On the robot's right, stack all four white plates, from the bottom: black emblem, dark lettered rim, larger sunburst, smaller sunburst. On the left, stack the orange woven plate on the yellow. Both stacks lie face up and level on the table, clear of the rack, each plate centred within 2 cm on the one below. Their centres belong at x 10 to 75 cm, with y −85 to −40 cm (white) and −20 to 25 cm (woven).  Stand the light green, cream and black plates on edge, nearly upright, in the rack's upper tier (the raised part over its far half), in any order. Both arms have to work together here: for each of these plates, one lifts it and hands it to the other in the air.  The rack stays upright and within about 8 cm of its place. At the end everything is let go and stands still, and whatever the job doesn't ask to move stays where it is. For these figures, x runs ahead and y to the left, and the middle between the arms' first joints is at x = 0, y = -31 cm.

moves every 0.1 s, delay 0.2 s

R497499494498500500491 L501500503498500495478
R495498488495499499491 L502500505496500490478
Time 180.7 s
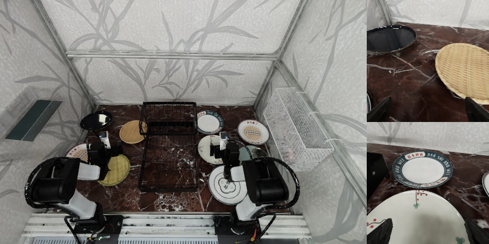C550 R552709383491538592599495512095 L401710382490540591599497512096

R490495473490498498472 L504499511491500479460
R485492459486497497477 L506493517488499469460
R482497447481496495465 L509490518486499463468
R484507440475497494476 L512493512483499461488
R488518433470497493464 L515498506481500461500
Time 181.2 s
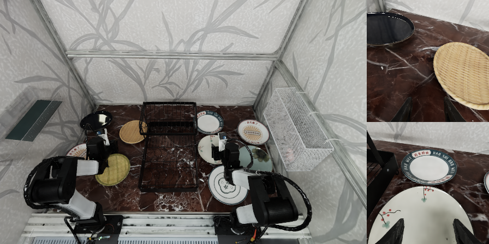C550 R546702374487543589598494518054 L402710387499550587596476515033

R491518429469498492476 L516500503479500462500
R493510425470497492476 L516501503479500463500
R495505422470497491488 L516502502478500463500
R499503415469496491490 L516503499479500463500
R502503410468496490500 L516501497480499463500
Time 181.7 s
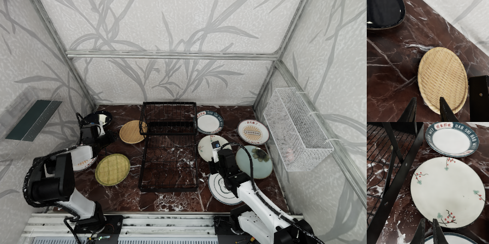C550 R537702350481567571595494530002 L405706392522562576578442525030

R504505410469495490500 L517504494482499463500
R505506414470496489500 L517506493485499463500
R507508434476499490500 L515507492489499468500
R508507454482502492500 L512505493493499474500
R511504476490506494500 L509500496496500483500
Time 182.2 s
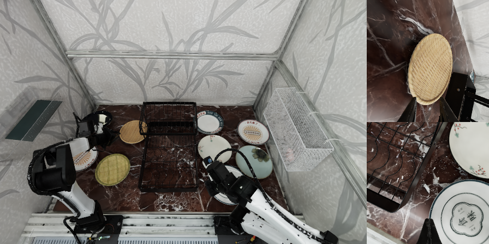C550 R530701318478588542588500547000 L409709391545562564549423541030

R510501489495506496500 L507498497498500489500
R507497496498504498500 L505499499499501493500
R505495500500503499500 L503500499500501495500
R503494501 L502501498499501496500
R502494501 L501501498499500497500
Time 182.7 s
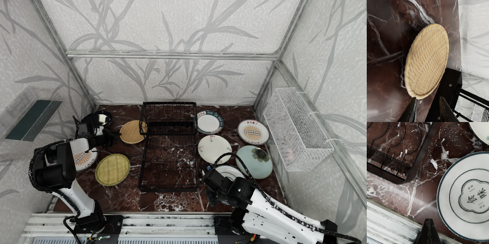C550 R532703312483593533590500544000 L411709391552558563539419543030

R502496501 L500502498
R503498501 L500502498
R502500500
hold
hold
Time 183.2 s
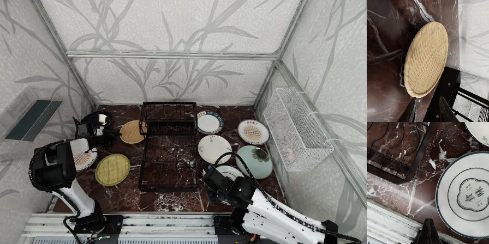C550 R533702312484593534590500543000 L412709390553557562537418544030

hold
hold
R496508503501500501500 L500505502
R493517505502501502500 L501510503501500501500
R492527505 L503518504
R493535503500502501500 L505523505
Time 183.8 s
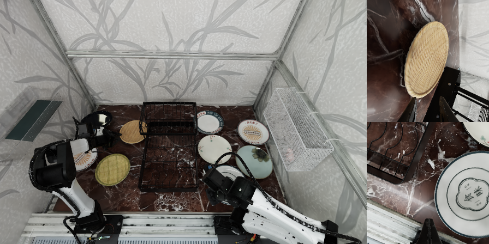C550 R533703313484592535591499542000 L412710390554557562537418543030

R494535503500502500500 L506524507500500502500
R494534502 L504523508
R496531501500501500500 L505513515502499503500
R497529501 L505505522503499503500
R497524501 L507500523503499503500
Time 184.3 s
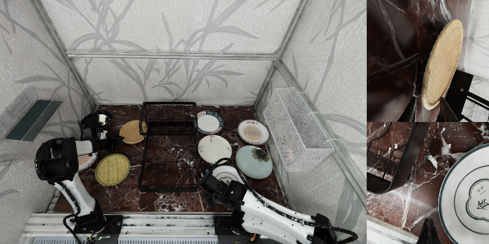C550 R532715313486593534591498541000 L413720391554558561536418545030

R498521501 L508497524504499503500
R500519499500497500500 L506495520504499503500
R503519497498495498500 L505495516503499503500
R508515499498494499500 L500496511502499502500
R510510501498494501500 L497497506501498501500
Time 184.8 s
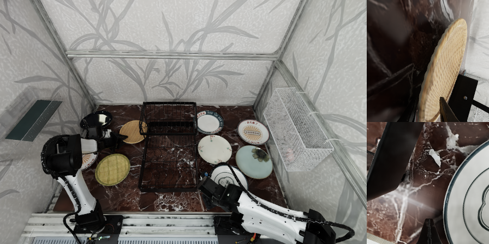C550 R532722313486593534591498541000 L417722395555557561536418544030

R515508503497494502500 L496497505501498501470
R516507503497493501500 L498497505501499501470
R518508503497493500500 L498497505501499501488
R519509502497492499500 L498506499496498503500
R520508505498492499500 L499505498495498503500
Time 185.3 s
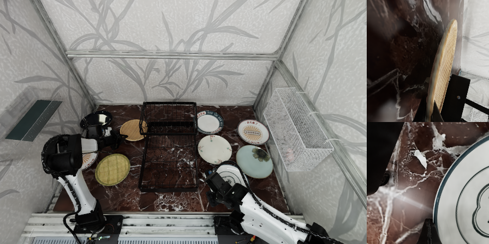C550 R537723316484593534591501541000 L417719397557553563535415539005

R519508506499492499500 L499503499495498503500
R518506509500493499500 L497500497496498503496
R517503513501493500500 L495498496496497503496
R518501515501494500500 L493485494497498503496
R518498518503496500500 L493473492497498502496
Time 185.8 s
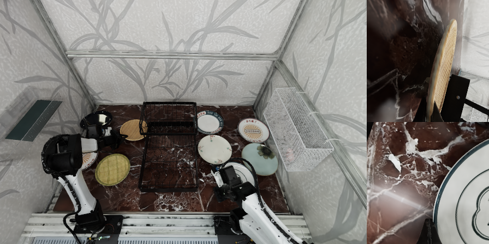C550 R546723321484593534592502540000 L417719398557553563535415540005

R515496517504497500500 L492457490499498502496
R513497515504498500500 L491444490
R508498510503497499500 L489444475505499500496
R507497509504498497500 L487448461508500499496
R505492508504498497500 L488464440508501498496
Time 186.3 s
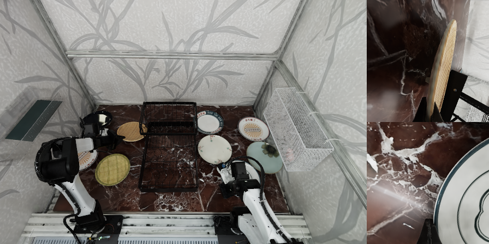C550 R552724324482593532592504539000 L415713392554559560534420549005

R503487507504499497500 L494479425505503496496
R500475505503500497500 L498483420505503496496
R497466502503500498500 L500479421507503497496
R495465503503506501514 L499473426509502501496
R493472500500512505507 L499471428508501503496
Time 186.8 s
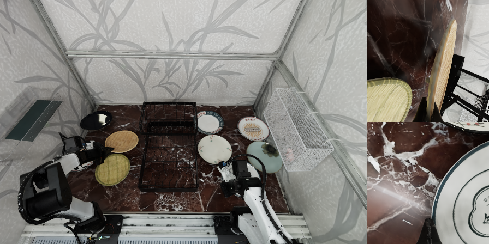C550 R553717326485593535592499540000 L406706362550558564527419552005

R492486502497523510507 L501474433504500505496
R491493508498531514500 L504479435500500505496
R491495515500538518510 L510485448498502502496
R491495522502541520508 L513486461498504500496
R491494527503543521511 L513484480501507500496
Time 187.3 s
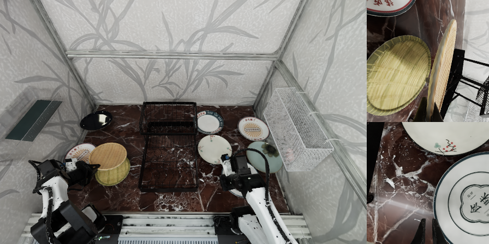C550 R550709329486590541598508517013 L400700336537562569528421555005

R491494529504544521507 L510483492504506502496
R491494530505544522509 L507484499505505502496
R492493531507545522506 L504485502505504502496
R493494531507545523500 L502486503506503502496
R494495530507545523500 L501486504506502503496
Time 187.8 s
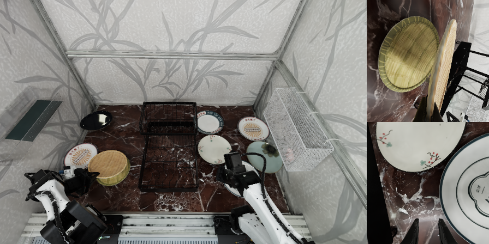C550 R547708337490587548590529467028 L403700331540564566529423557005

R496497529507543523500 L501488504505502502496
R496498527507542522500 L502490503504501500496
R497499525507539521500 L502493503503501499496
R497500522507537519500 L502496502
R499502521508535518500 L502498502
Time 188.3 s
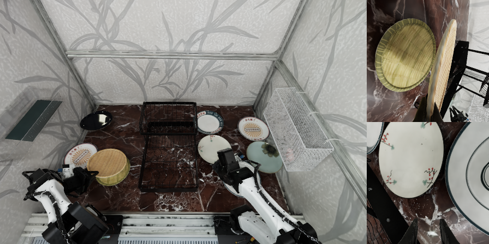C550 R546708345496583555558547434029 L402697331539563567532422554005

R499503519509534518500
R501505517510533518500
R502509514509532517500
R504510510508526514500
R504508508507520511500
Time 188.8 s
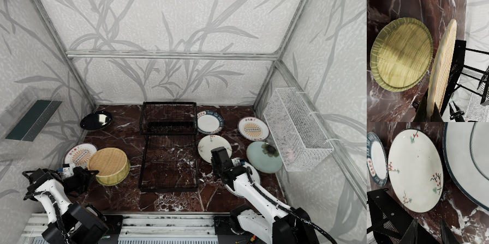C550 R544708351503578562517561423029 L403696331540561568531421553005

R504505505505513507500
R502505503503508503500
R502506500502504501500
R502506499
R503506499
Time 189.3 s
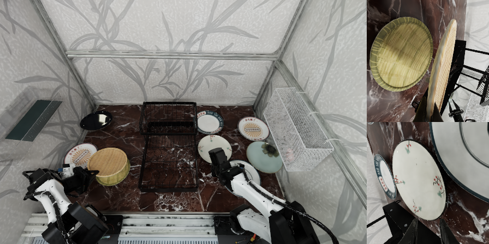C550 R545709354508574566494567426029 L403696332540561568531421553005

R502506498
R502506498
R501504499
R500502500
hold
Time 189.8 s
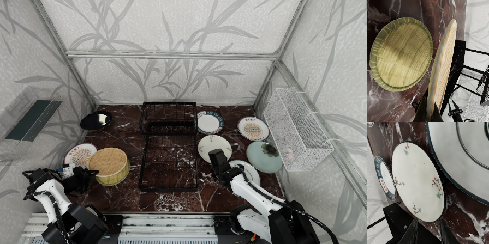C550 R546711353509574567492567426029 L403696332540561568531421553005

hold
hold
hold
R499503503501499501500 L496510503502500501496
R498505507502499502500 L491518507505500502496
R498513508 L493532505504499500496
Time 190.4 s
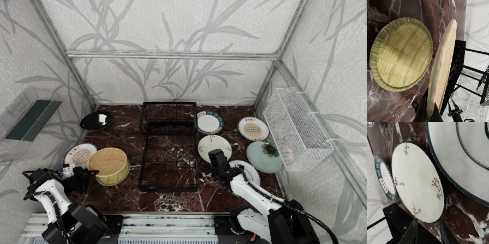C550 R545711354509574567492568427029 L403696332540561568531421553005

R498517509 L497541502502499497496
R498520509 L499539500500499497496
R497519510501498502500 L500532500500499497496
R497514512501498502500 L500522500
R497511513500498502500 L502517499501499498496
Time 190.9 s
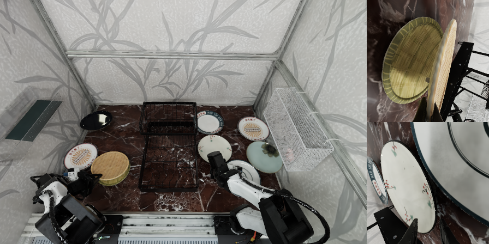C550 R546720354509575566494566426029 L402709332542560568528420553005

R497502519502498503500 L501509499501500499515
R496495524503499503500 L499502500501500500515
R496492523503499503500 L499501500500500500512
R496493519502499502500 L499503498
R497495509 L495510493489496503500
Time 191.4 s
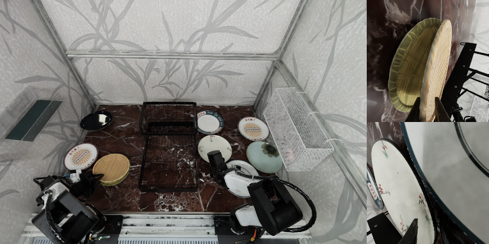C550 R546723360510575566493567426029 L402712333542559569528419552018

R498498503501498501500 L491518489478492505500
R498498502501499501472 L490518489471494512506
R498498502501499501472 L490515490467496518506
R498496504501499501489 L492510492470501520506
R499502498497499501491 L493508491473503520500
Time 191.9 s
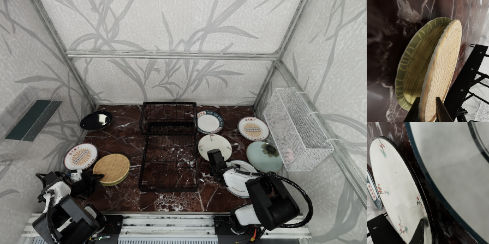C550 R546722362510572568493569428010 L403714332537572558535431564023

R500502495495498501493 L488509483477500515500
R499500495495498501493 L484510475480498511500
R499497493495498500493 L482506470483495506500
R499496492496498500493 L484501468484495504500
R499486490498498500493 L485486476489498505500
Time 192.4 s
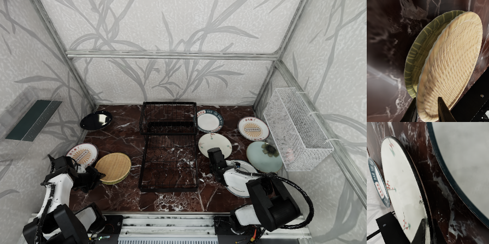C550 R546720363510572569493570429009 L402713330528587540546451574026

R498476489500498500493 L485476483492500507500
R499460491505499500493 L493469490496507511500
R500450494508499499494 L500468495498512514500
R506438499510499500500 L513471497500521517500
R509417513516500503500 L520472500502527520500
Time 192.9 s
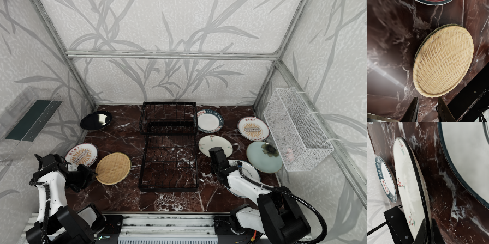C550 R546714359508572569494569428006 L398702329524588541549452573026

R512397523522500506500 L521472502503530523500
R516387526525500508496 L519471503505531526500
R516385522525498507496 L516470505507530527500
R513388516524496506496 L514470506509530528500
R501389512524491505496 L512469508510529529500
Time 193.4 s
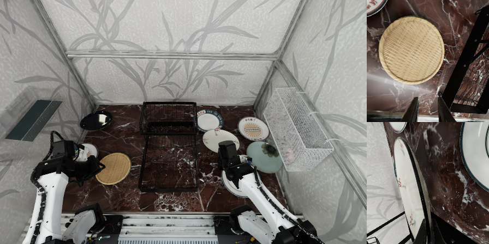C550 R552688358506567574491574433006 L413686333524587544586460533026

R491388510525487505496 L512468510511529530500
R470393508523479503496 L513467512513528531505
R454398508521472502496 L513467514514528531505
R436416507517466499496 L514469517514527532500
R422433505514461497496 L515468519516526533500
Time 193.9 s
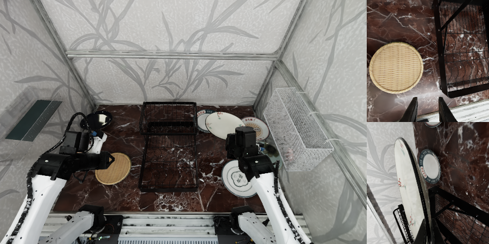C550 R551663359495560580496580440006 L426670335525583550597479486029

R414448502511460495496 L518466519518526533500
R412456499509459494496 L520465518520526533500
R409465495507457495496 L520464518522524533500
R420471495505462496496 L522462518523524533500
R444473497507473498496 L524464518525523534500
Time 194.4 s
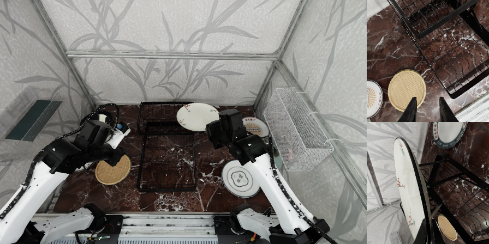C550 R518649359460563566534577446006 L443655339526578556578517440030

R461471500508481501496 L525465518526523534500
R477465503512489505496 L526468516527522533500
R481466503512492507496 L527468516529521532500
R482467502512492508496 L528472516529519530500
R482467502511493509496 L530474517530518528500
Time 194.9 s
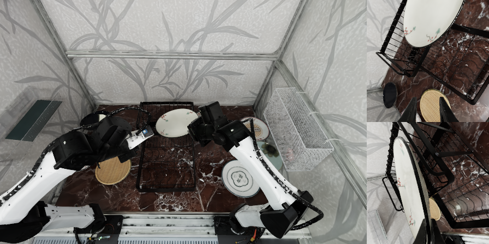C550 R507651358455571554550570450006 L460641340529570565537555425030

R481467502511493509496 L531478519530515525500
R481467502511493509496 L532481519530513523500
R482468503511493509496 L526485519526509518500
R484471505510494509496 L519490518522505514500
R487475507509496509496 L509495517515499510500
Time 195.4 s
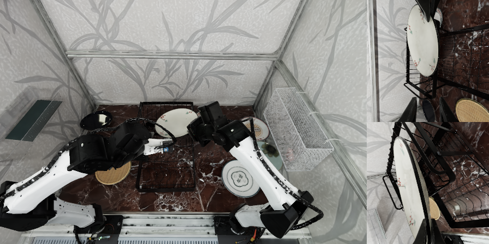C550 R506650358454570554552571452006 L474636340534559573501578437030

R497478513509502506496 L502498516511496507500
R502483515508505504496 L499498515508494505500
R504487513506506503496 L497499513507494504500
R504491510505505502496 L497500512506493503500
R504495506503504501496 L497501512506493503500
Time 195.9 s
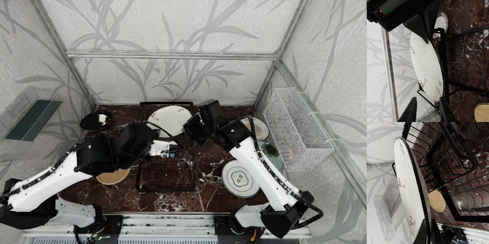C550 R501644357444563553550577461006 L478634341537553577490584447030

R504498504501503500496 L496502511505493503500
R504500501 L496502508504495503500
R503500500 L496499505503496501500
R502500499 L497498502
R501500498 L498499501
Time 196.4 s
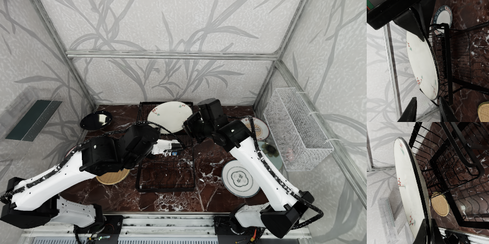C550 R501643359445562557548579461006 L478634344531550581491586450030

R501500498
R501501498
R501500498
R501500498
R501500498
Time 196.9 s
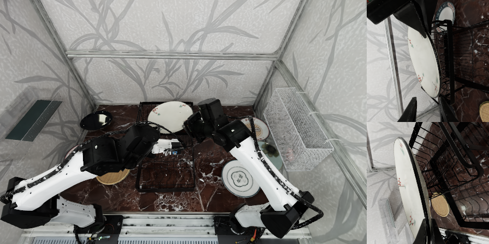C550 R502643359446562557548579461006 L478634345530549582491587451030

R500501498
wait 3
L505505503498500496500
L510510508496500493500
L512519513495499493500
L511524518495498494500
L511525520496499496500
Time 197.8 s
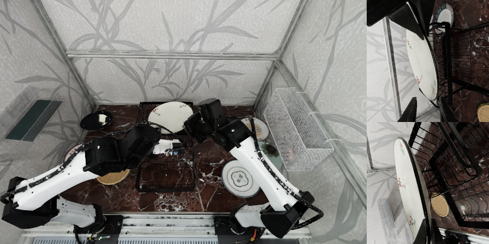C550 R502643359446562557548578461006 L479637346531550581494586449030

L511523521497500498500
L510516519498500499500
L509512516
L508505508500501500494
L506501503501501501494
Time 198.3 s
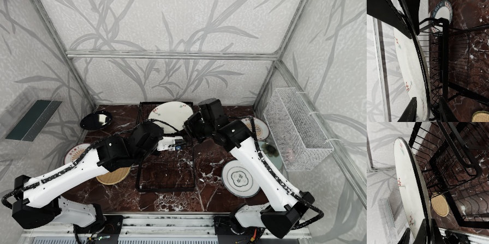C550 R502643359446562557548578461006 L480645352530553580498584445030

L505500501501501501472
L505500502501501501475
L504501503501501502491
L504499503501500500495
L504499503500500499495
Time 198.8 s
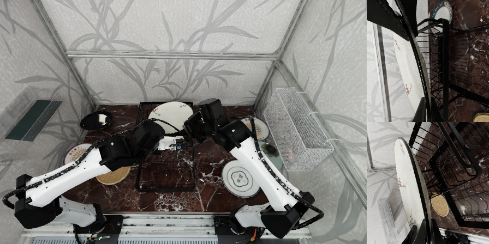C550 R502643359446562557548578461006 L481646353530553580496584446006

L504500503500499499495
R501500500500500500538 L504499503
R500500500500500500538 L504499503
R501502499499500500526 L503496503
R501510498496500498500 L500489501503500497495
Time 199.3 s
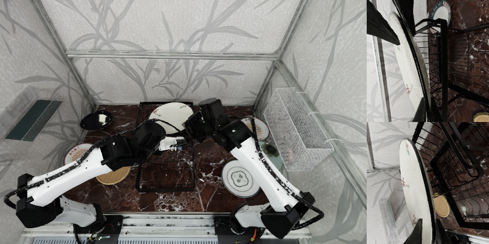C550 R502641359445560558547580462029 L481647353529554579495583445006

R502507497496500498500 L500488500503501498495
R504504494496500498500 L500488500503501498495
R510496489496499498500 L500489501503501498495
R515490483496499498500 L499489501503500498495
R526490478495499495500 L500487502501498494495
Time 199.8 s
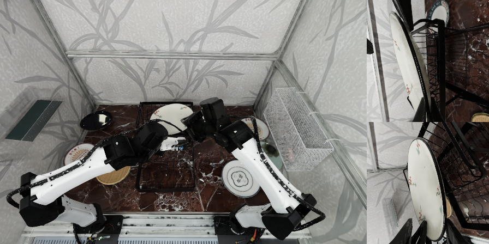C550 R502640359445558559546581463043 L482648353529555579496583444006

R534495474493499491500 L499486503498496490495
R548528480485500479500 L501475509494490477495
R556562486477500468500 L502465516491485466495
R558592495469498460494 L502461521488481458495
R555606499464496456494 L502464522485479455495
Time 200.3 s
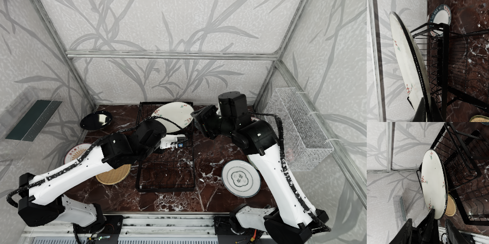C550 R515627354448556565547582467043 L482642355533553578509580441006

R554608502462494455493 L503470520483480455495
R557604500461493455500 L505473519481481455495
R561598498461493456495 L505476519481482455495
R564594496460492456500 L505477519480482456495
R566591494459492456500 L506480518481484458495
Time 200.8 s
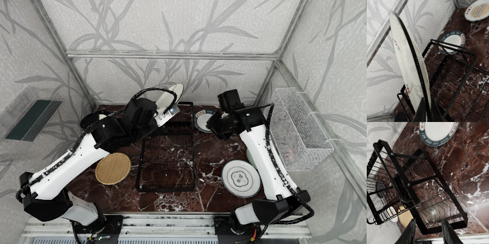C550 R532654362477587544573546449034 L482630362538549578556555438006

R568588492458492456500 L507483517482485460495
R569585489457491457500 L507487516482486463495
R571581487456491457500 L508489517482487465495
R568575484458491459500 L508491515485490471495
R566569481459491461500 L507493512488492476495
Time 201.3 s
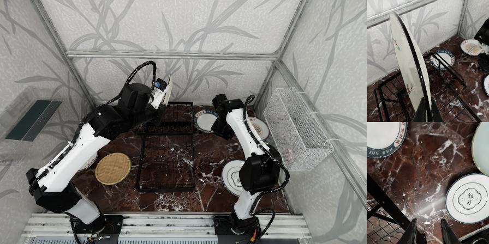C550 R551683371517598513584492447031 L482624369544548576584509446006

R558556477464491466500 L506496507493496484495
R551546476467492470500 L505495504496498489495
R541532473472493476500 L504494504499499493495
R533524473475494480500 L503494505500499495495
R524515470477496485500 L503494505501499496495
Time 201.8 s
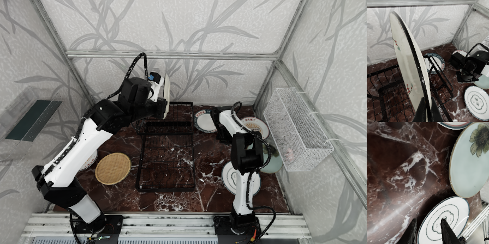C550 R569706375550586491577451459031 L484623371547548574588485454006

R519511470478497488500 L503494505501500496495
R515509468478498491500 L503494505502500497495
R514509468478498492500 L503494504502500497495
R513510467478498492500 L503494503502500498495
R513510467478498492500 L502494502
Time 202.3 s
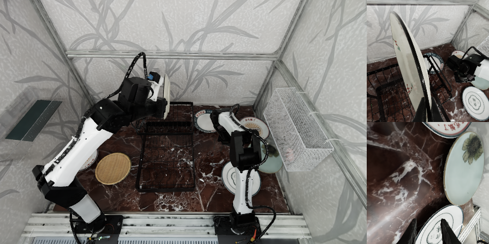C550 R573709376558581491573443462031 L484623372547549574588483455006

R511508468479499494500 L501495501
R508501473483499496500 L501497501
R506494479488500497500
R503492483491500498500
R502494487493500499500 L499502500
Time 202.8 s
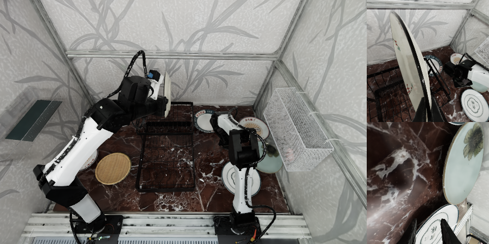C550 R576713371562576482571436470031 L485622373548546574587482455006

R501496491495500500500 L500502500
R500497494 L500502499
R499498497 L499502500
L500502500
hold
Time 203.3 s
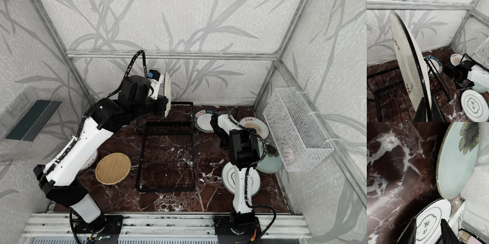C550 R576711367563574476570433475031 L485621373548546575587482455006

L500502499
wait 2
L500502500
L500502500
R511500511501498500500 L493498500504500499495
R522500521501496500500 L488494501507500497495
R540501531504498500500 L481502500508500497495
R552503537506500499500 L477501497509499496495
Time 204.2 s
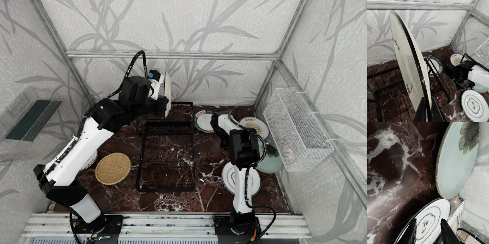C550 R578711368563574476571433477031 L484624374548547575588483455006

R544516525503500498500 L483504495509500495495
R530527512499499498500 L492507495508501495495
R515533505497497498500 L497513496506502495495
R506535503497496498500 L498518497505502496495
R508531502499497498500 L495517497504501497495
